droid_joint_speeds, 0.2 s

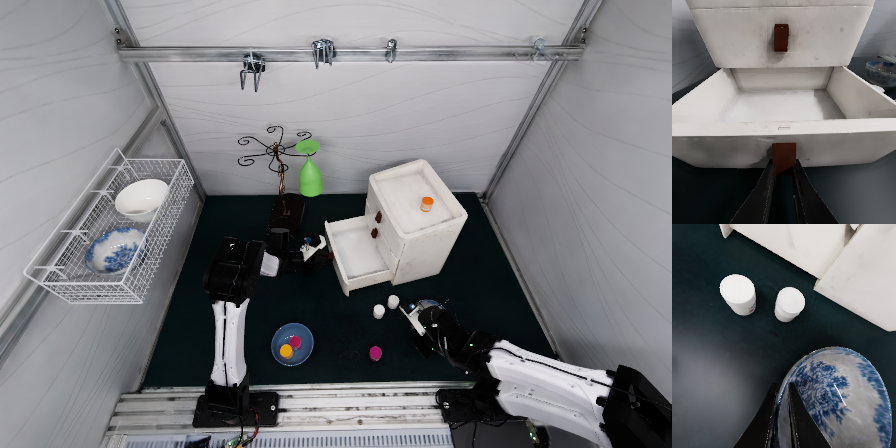R joints 45 53 13 -14 15 -1, 192 -174 36, 58 21 -78, 59 -78 22, 9. L joints -11 128 62 28 60 35, 429 80 37, 23 -92 -31, -97 -24 -1, 15. Camera -130 65 879, 64 -1 -76, -2 -100 0

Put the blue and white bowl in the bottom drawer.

[0.09, -0.24, 0.30, -0.58, 0.06, 0.07, 1.00, 0.00, 0.00, 0.00, 0.00, 0.00, 0.00, 0.87]
